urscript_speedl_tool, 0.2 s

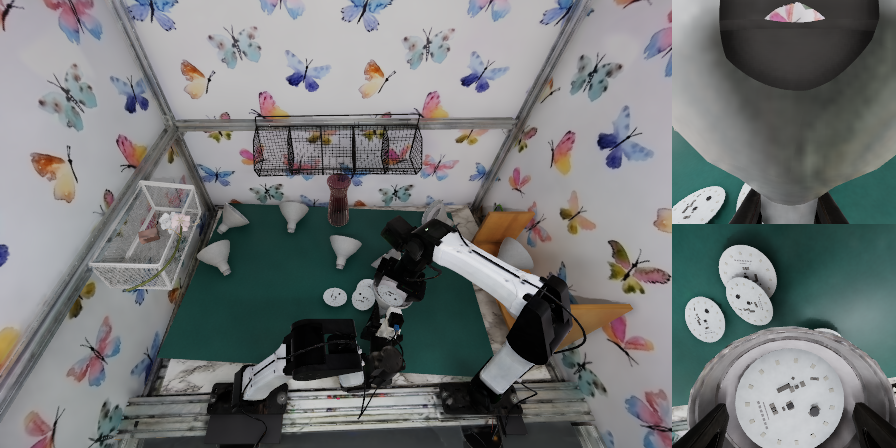R 164 714 386, -20 98 -3, 88 17 -44, 87. L 142 787 364, 14 2 99, 96 25 -14, 34. Camera 885, 0 75 66, 100 -1 0

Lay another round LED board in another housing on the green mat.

speedl(in_tool([0.013, 0.002, -0.031, 0.00, -0.04, 0.00]), a=5) # right
rq_move(17) # right
speedl(in_tool([0.000, 0.000, 0.000, 0.00, 0.00, 0.01]), a=5) # left
rq_move(255) # left
